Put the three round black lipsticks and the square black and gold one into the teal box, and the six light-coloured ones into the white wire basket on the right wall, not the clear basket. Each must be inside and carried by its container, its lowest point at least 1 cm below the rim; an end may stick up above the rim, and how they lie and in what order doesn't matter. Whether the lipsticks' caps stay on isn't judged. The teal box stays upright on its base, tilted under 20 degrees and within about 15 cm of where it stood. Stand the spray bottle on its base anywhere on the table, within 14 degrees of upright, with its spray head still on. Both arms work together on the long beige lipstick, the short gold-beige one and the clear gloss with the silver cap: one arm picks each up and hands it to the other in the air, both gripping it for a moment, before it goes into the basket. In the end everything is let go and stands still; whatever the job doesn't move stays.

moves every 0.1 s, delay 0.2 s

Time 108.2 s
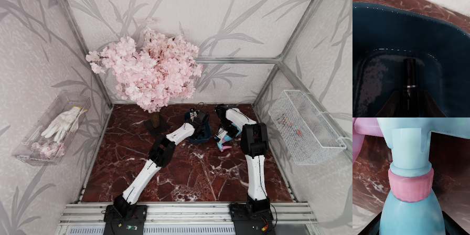C551 R587718387540592499443526578071 L532719413511574566596474513032

R500478499505501503490 L503428503509499493500
R506467499511507508490 L504420505511499491500
R512457500517513512490 L504421504511499491500
R516450503523520520490 L503439502508499493500
R520448510528527525490 L501458501506499496500
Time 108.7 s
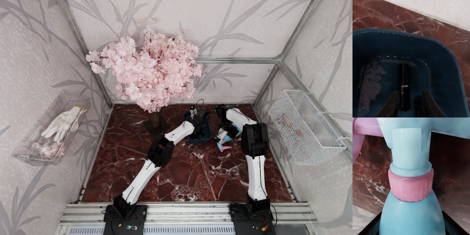C551 R587717384536593498444523580071 L533707414515570570594469511032

R516453512529529529490 L501470500504499497500
R508460512527529532490 L501472500504499497500
R498465513525527535490 L501472500504499497500
R492466514525526538490 L501472500504499497500
R486465515524525540490 L501473500504499497500
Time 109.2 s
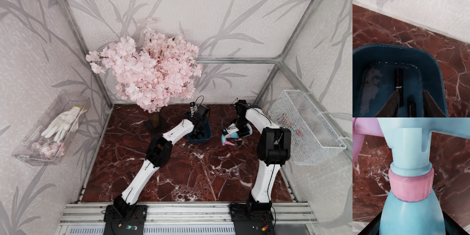C551 R596707384508599512475490596071 L533703415516568571594467511032

R484464516524525541490 L500475501503499497500
R479463518524523543490 L500483501
R475463519524522544490 L500494500
R472462520523520545490 L500503499
R470460521523519546490 L499507499
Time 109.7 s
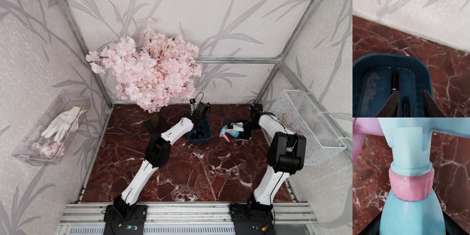C551 R592705384471591530517474595071 L534695415517564574593463510032

R469458522524518546490 L499506499
R470456522524517547490 L500505499
R470456520523516547490 L500505499
R470459517522515548490 L500505500
R474463514519513544490 L500505500
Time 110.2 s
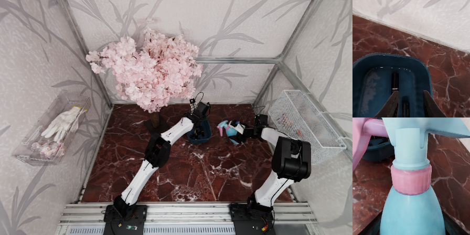C551 R583703387442561554554479581071 L533695415517565574593464511032

R477466511517511540490 L500505500
R481474510515508532490 L500504499
R485480508513506525490 L501504499
R490488505511504518490 L500504500
R494494502509503513490 L500504500
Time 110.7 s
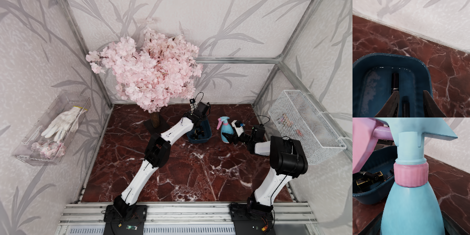C551 R576701390434525570572497569071 L533695415517565574593464511032

R497500500507502508490 L500504500
R498505498504502505490 L501504499
R498505497502502503490 L500504499
R498504496 L500504500
R499504496 L500504500
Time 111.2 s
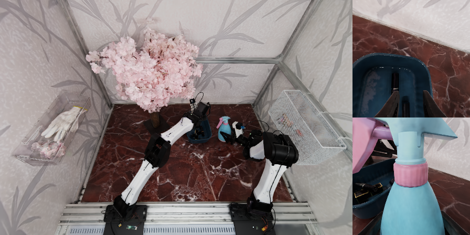C551 R574701391432512573573498568071 L533695415517565574593464511032

R499504496497501501490 L500504500
R499504496497501501490 L500504500
R499504496497501501490 L500504500
R499504496497501501490 L501504499
R500504497497501501490 L501503500
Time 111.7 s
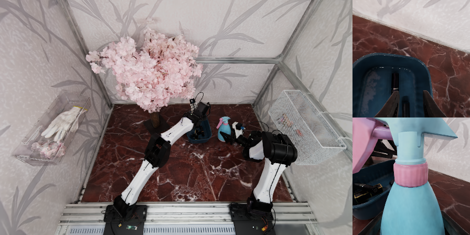C551 R574701391433511573574497568071 L533695415517565574593464511032

R500503497497500501490 L500503500
R500503497497500501490 L500503500
R500503498497500501490 L500503500
R500503498497500501490 L500503500
R500503498 L500503500
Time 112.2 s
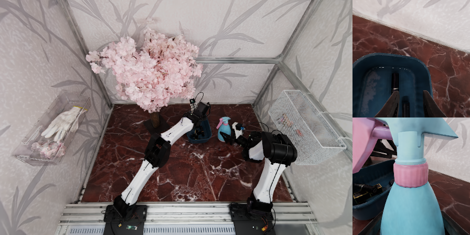C551 R574701391434511574574497567071 L533695415517565574593464511032

R500503498 L500503500
R500503498 L501503499
R500503499 L500502499
R500503499
R500503499
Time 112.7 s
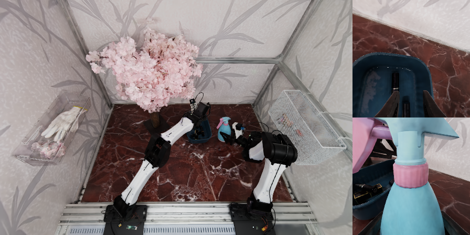C551 R574701391434511574575498567071 L533696415517565574593464511032

R500503499
R499503499 L501498501
R499502499 L501498501
R499502499 L501498501
R499502499499499500522 L501498501
R499502499499499500522 L500498501
